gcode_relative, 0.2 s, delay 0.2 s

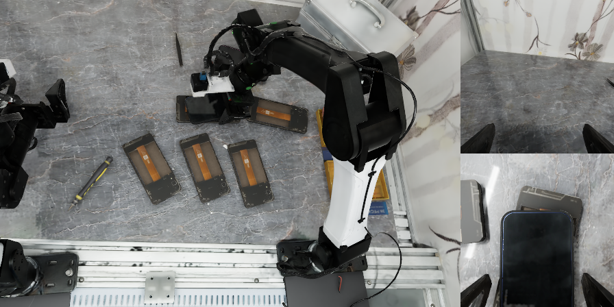R 371 -91 27, -11 42 -90, 97 22 -1, 93. L 366 294 98, 97 -7 -23, -5 -99 10, 94. Camera -8 10 707, 34 -17 -93, -6 -99 15

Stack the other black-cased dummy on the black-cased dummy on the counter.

T1 G91 G1 X-0.5 Y1.1 Z0.0 A0.3 B0.1 C0.0 S89.1
